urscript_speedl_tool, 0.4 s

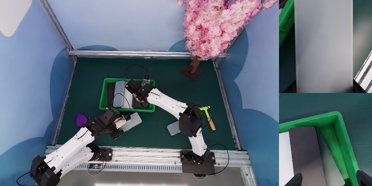R 35 857 453, 15 82 56, 97 0 -26, 85. L -116 886 234, 35 91 21, 50 1 -87, 68. Camera 989, 0 89 46, 100 0 0

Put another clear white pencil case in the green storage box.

speedl(in_tool([-0.049, 0.117, -0.007, -0.19, -0.10, 0.34]), a=5) # right
rq_move(1) # right
speedl(in_tool([0.024, -0.103, -0.012, 0.18, 0.00, -0.41]), a=5) # left
rq_move(181) # left
